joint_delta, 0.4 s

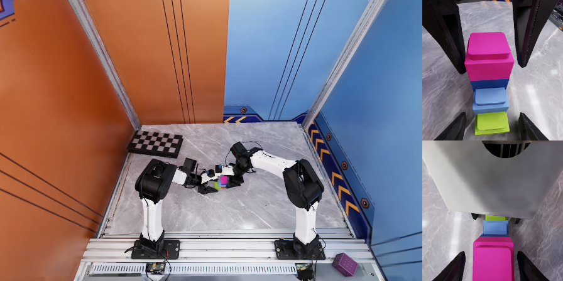R joints 33 116 81 -45 -30 -59, 301 -12 56, -12 50 -86, 99 9 -9, 61. L joints -19 117 49 10 59 52, 299 46 13, -3 -90 -44, -100 2 3, 62. Camera -121 59 900, 64 1 -77, 1 -100 -1

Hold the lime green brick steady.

R470454502462484461501 L560436516325526607501
